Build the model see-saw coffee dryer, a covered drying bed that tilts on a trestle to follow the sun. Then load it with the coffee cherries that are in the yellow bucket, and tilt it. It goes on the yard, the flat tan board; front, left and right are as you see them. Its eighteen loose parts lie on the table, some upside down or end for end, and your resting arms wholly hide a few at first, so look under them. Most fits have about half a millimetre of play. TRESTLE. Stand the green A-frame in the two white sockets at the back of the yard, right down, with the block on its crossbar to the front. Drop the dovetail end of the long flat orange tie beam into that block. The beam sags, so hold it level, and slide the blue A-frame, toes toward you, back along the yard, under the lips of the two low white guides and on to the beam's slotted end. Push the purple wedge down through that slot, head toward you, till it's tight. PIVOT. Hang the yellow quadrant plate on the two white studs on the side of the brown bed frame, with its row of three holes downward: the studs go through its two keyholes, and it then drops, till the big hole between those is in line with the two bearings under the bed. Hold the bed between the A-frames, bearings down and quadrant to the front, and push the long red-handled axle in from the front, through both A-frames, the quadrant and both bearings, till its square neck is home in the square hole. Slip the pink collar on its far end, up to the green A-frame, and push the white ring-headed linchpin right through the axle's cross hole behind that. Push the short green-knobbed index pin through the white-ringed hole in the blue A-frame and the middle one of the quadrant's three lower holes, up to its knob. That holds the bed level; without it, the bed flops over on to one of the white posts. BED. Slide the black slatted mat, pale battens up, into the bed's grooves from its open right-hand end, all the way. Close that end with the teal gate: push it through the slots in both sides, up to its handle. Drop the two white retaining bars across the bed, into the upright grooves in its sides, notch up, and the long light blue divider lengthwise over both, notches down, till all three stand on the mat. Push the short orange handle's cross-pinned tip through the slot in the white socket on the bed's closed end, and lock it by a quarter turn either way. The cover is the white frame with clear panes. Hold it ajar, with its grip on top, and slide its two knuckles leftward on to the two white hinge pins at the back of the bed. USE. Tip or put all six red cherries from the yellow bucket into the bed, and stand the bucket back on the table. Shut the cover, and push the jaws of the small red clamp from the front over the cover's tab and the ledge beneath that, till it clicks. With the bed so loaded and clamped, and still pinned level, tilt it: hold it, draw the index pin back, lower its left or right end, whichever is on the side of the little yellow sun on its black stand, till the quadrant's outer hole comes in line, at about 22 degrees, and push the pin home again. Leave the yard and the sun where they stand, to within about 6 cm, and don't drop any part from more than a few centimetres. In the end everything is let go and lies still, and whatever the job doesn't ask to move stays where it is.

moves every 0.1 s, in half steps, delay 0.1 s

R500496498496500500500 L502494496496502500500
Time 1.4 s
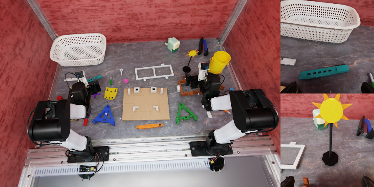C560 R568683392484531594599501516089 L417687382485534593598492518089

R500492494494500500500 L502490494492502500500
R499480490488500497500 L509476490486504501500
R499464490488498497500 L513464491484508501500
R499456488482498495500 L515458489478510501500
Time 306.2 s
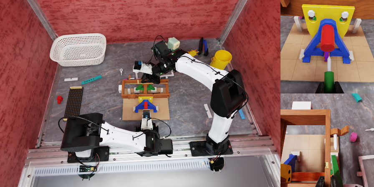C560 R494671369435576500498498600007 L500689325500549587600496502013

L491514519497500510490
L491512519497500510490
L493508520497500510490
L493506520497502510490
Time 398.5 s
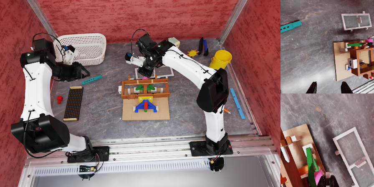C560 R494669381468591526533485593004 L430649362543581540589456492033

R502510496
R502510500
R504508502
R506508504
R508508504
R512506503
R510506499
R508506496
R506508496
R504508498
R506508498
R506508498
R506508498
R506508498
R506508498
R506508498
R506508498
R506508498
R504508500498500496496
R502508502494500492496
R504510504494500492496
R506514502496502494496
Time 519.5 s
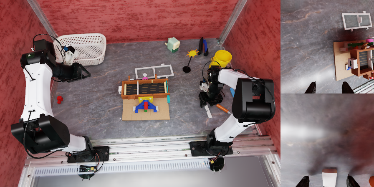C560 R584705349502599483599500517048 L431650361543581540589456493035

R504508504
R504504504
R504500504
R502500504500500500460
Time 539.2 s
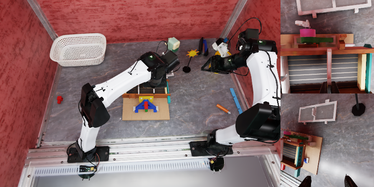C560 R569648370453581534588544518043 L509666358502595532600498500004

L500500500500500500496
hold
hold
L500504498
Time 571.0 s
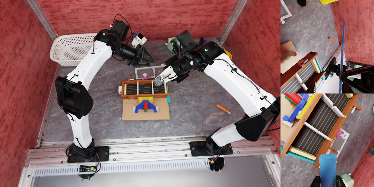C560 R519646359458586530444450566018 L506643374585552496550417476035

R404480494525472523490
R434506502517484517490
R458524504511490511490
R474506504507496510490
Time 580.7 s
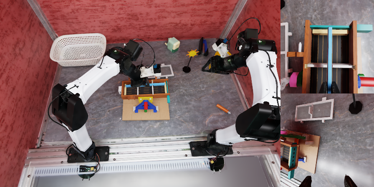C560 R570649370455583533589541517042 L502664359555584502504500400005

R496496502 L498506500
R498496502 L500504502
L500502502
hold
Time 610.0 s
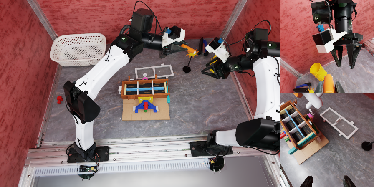C560 R562637361441572536563512577039 L538608366598519497489542410015

R527538518437572510500 L402408426458494502490
R526538530443570511500 L399416420454492503490
R527538544455564509500 L393424412446490505490
R527536552465558508500 L387430405440490504490
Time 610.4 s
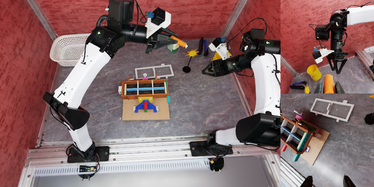C560 R566642363448579532582536544039 L523591356599516498494530405015

R523534551480544507500 L382446399429486508490
R519538545488532503500 L380460397421484509490
R514532533494520502500 L388482399411482511490
R511524523496512500500 L393504406403478512490
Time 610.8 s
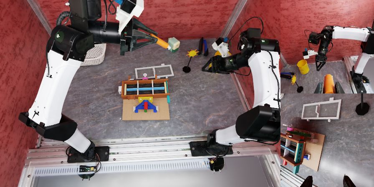C560 R568646368451581533587544522039 L505578342599515502501505400015

R509514519500506498500 L432520436421484511490
R509512515 L466528466443492509490
R507512512 L493530490463498508490
R507514510 L500530504474498506490
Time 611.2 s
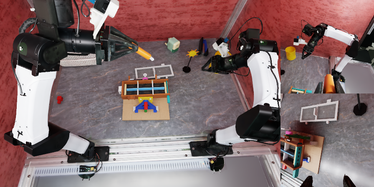C560 R568647369452581534588544519039 L493575331598518504508478403015

R506512508 L502526506480498507490
R504510506 L502522508484498505490
R502504504 L502520508488498505490
L502516508492500504490
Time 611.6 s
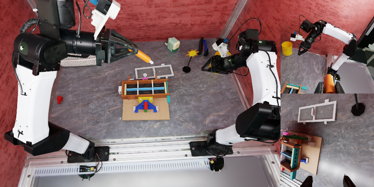C560 R569649370453581534588543518039 L493577331598520503509470405015

L502510506
L500506504
hold
hold
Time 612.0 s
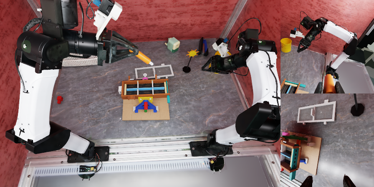C560 R569649371453581534588543518039 L493579332598522503510466406015

hold
L500496498
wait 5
L475504482476490501490
L452512467450480503490
L438526460428472506490
L437532454416470505490
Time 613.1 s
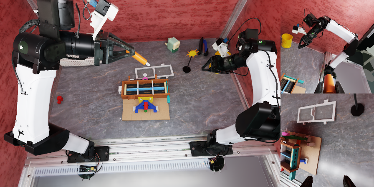C560 R569649371453581534588543518039 L489580332597523506516456412015

L444544467408468505490
L451556485402466504490
L453564521402460500490
L449568547404456498490
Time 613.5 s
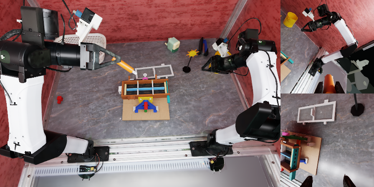C560 R569649371453581534588543518039 L480586329595529514531426440015

L441574575408452495490
L439582591412452495490
L434600600410454493490
L432610602412454493490
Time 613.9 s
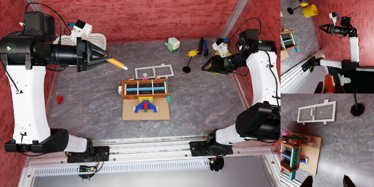C560 R569649371453582534588543518039 L470597342590536524539409486015

L426622592414456493490
L423628584416458493490
L420638571418460495490
L418644561418462495490
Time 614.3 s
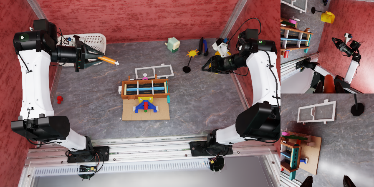C560 R569649371453582534588543518039 L458615358586542528533412533015

L423650542418466493490
L428650528420470493490
L437650508418474491490
L442650497418476491490
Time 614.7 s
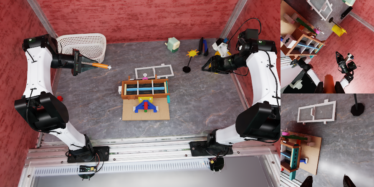C560 R569649371453582534588543518039 L445637367584548525519431570015

L455648475417478487490
L464644460415480485490
L485626445415486485490
L500608440419488483490
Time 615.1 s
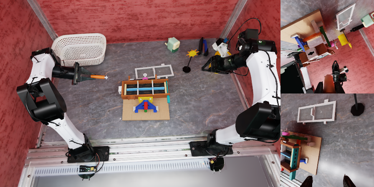C560 R569649371453582534588543518039 L437660366586549516505462592015

L521588443431492488490
L535576448440494490490
L546550465458496496490
L556532475470498498490
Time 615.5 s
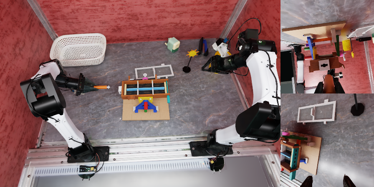C560 R569649371453582534588543518039 L439674359588546506499489599015

L553514483478498499490
L545500489484496499490
L527486490488494497490
L517484489490494497490
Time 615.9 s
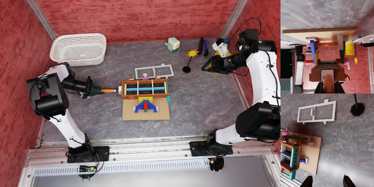C560 R569649371453582534588543518039 L446679358588547502500495600015

L511486487488496495490
L511488483486498495490
L511486483486498495490
L511486481486498497490
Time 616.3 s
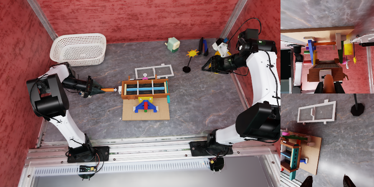C560 R569649371453582534588543518039 L446678359588547504499494600015

L511488481488498497490
L509488483490500497490
L507492488492500498490
L502496494
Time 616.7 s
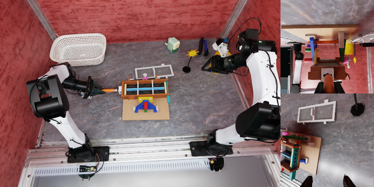C560 R569649371453582534588543518039 L447677358588547503498498600015

hold
hold
hold
hold
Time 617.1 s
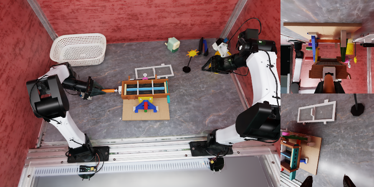C560 R569649371453582534588543518039 L448677357589546501498501600015

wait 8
L502502504
L506502504502500498490
L510502505
L512502505
L508504504
L504504504
L502504502
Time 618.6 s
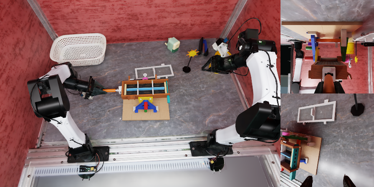C560 R569649371453582534588543518039 L449676357589546501499500600015

L500504502
L500504502
hold
hold
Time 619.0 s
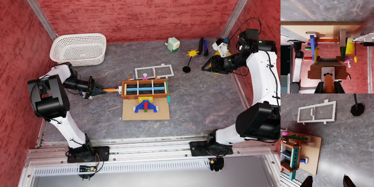C560 R569649371453582534588543518039 L449677357589545502498500600015

hold
hold
hold
hold
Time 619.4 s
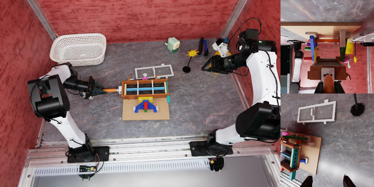C560 R569649371453582534588543518039 L449677357589545502498500600015

L504500498502500498490
L506500498
L510498499
L512496501
L514494501
L516494501
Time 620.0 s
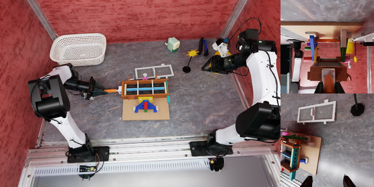C560 R569649371453582534588543518039 L451677357590544502498500600015

L516496501
L516498501
L514498501
L514496501
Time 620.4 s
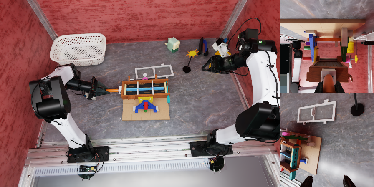C560 R569649371453582534588543518039 L453677357590544502498500600015

L510498501
L506498500
L506498500
L500500500500500500490
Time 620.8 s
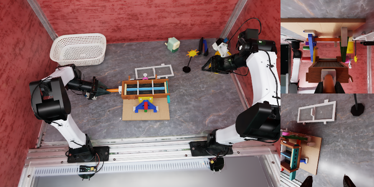C560 R569649371453582534588543518039 L454677357590544503497500600015

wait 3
L502500500504502500490
L504498502506502502490
L504498502512502503490
L502498502518500501490
L502498502524500501490
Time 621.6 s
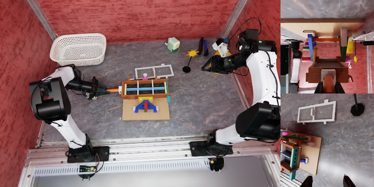C560 R569649371453582534588543518039 L454677357590544503497499600015

L502500504526500502490
L502500504530500502490
L502500506534500500490
L504498506540500500490
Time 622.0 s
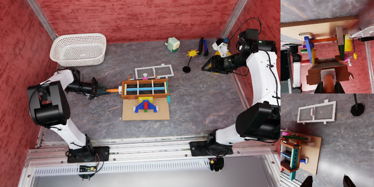C560 R569649371453582534588543518039 L454677357589544510496486599015

L502498506544500501490
L502498508546500503490
L501498510548500503490
L501498510548502503490
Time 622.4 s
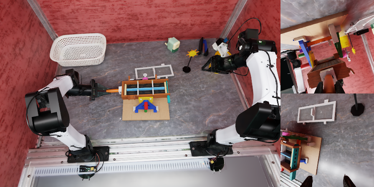C560 R569649371453582534588543518039 L454677357589542519494470595015

L501498510548500503490
L501498510546500503490
L503496510544500503490
L503496510540502502490
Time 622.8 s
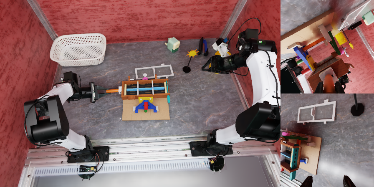C560 R569649371453582534588543518039 L454677357588537530493447585015

L503496510536502500490
L504496508532502500490
L504496508528502502490
L504496508524502501490
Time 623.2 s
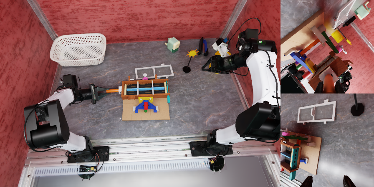C560 R569649371453582534588543518039 L454677358588532535493435576015

L504496506518502501490
L504496504514502501490
L504496504510502501490
L504496504508502500490
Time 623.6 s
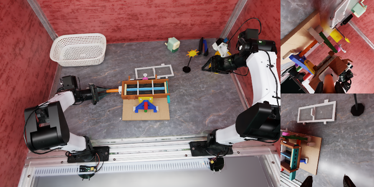C560 R569649371453582534588543518039 L454677358588530537493431572015

L504496504506502500490
L502496502506502502490
L502498502
L502498502
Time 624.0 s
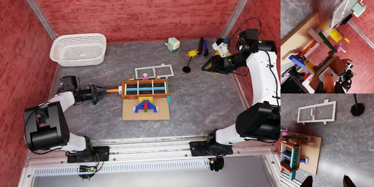C560 R569649371453582534588543518039 L454677358588530538493430571015

L502498502
L498498500502500500519
L494500498500500500519
L498498498492502500517
L496498502484500501500
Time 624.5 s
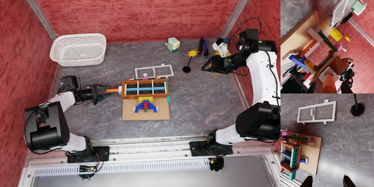C560 R569649371453582534588543518039 L455676358588529537494429570033

L494498506462500500500
L492502506444500501500
L490512499420500501500
L491520487406500504500
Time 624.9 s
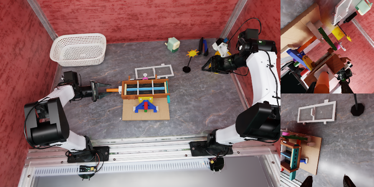C560 R569649371453582534588543518039 L455674360590532530495439579034

L489522479402500504500
L490520473401502506500
L490518469418500505500
L490514469432500506500
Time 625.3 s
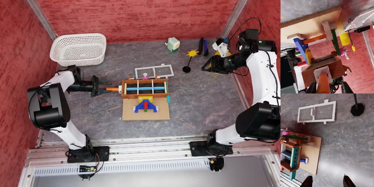C560 R569649371453582534588543518039 L456675361590541514497473596034

L490512471452500505500
L487510477464498504500
L487510483472498504490
L487510485478498505490
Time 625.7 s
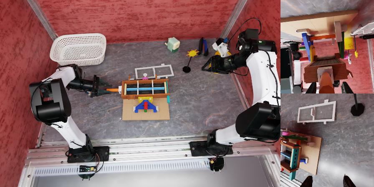C560 R569649371453582534588543518039 L456675359590543506499489599032

L487510489480498505494
L487512489482498505500
L488510491484498503500
L492506492488498503500
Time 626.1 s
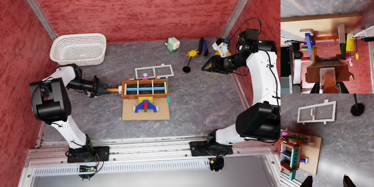C560 R569649371453582534588543518039 L456676358590544504499494600024

L494502496492498502476
L496500500496498502476
L498498500498498500485
L498500502500498500485
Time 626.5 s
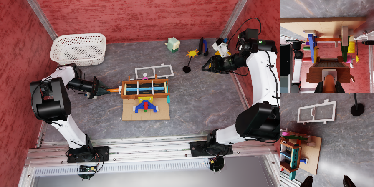C560 R569649371453582534588543518039 L455677357589545502499498600016

L498500502502500500485
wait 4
L496500504504498500490
L494502506
L494502506510498499490
L494502506516498499490
L496502506526496500490
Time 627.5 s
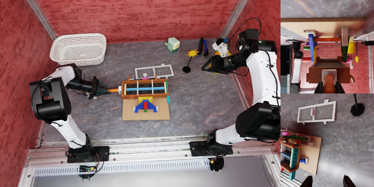C560 R569649371453582534588543518039 L455677357589545502499498600016

L496500506532496500490
L496498508542496502490
L493496510546498505490
L495496510552496505490
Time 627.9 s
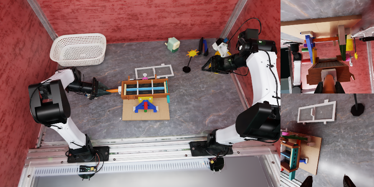C560 R569649371453582534588543518039 L455677357590543508497488599016

L495496512554496503490
L495496512558496503490
L495496516558498503490
L495494516560498504490
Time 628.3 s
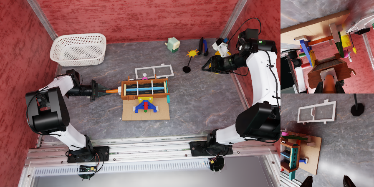C560 R569649371453582534588543518039 L455677357589541518495470595016

L495494518560498506490
L495494516560498506490
L495492518556496505490
L495492516552496505490
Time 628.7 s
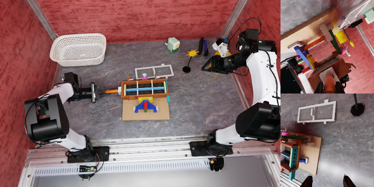C560 R569649371453582534588543518039 L455677357589535529494447585016

L495492516548496507490
L495492516544498507490
L495492514540498506490
L495492514534498506490
